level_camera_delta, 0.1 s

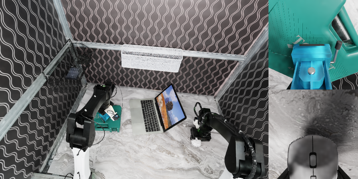R 431 844 349, 0 100 -2, 99 0 -11, 58. L -174 762 490, -18 98 10, -63 -4 -78, 35. Camera 876, 3 74 68, 100 -3 0

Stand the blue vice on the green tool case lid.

R500500500500500500494 L506504504502502500465
